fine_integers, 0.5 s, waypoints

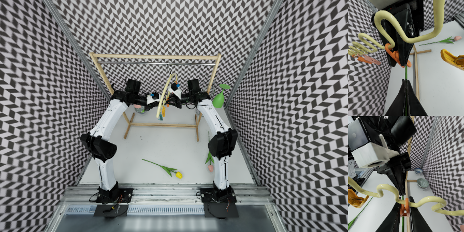R 454 -6 338, 9 96 -25, 99 -7 7, 16. L 449 41 311, 23 -83 -51, -92 -2 -39, 4. Camera -40 -53 795, 63 1 -77, 0 -100 -1
45401,-638,33808,-14314,-14091,-11797,1635,44924,4053,31140,15361,-18753,12645,376

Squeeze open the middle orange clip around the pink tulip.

45390,-642,33810,-14309,-14093,-11803,168,44907,3874,30884,15447,-18646,12466,0
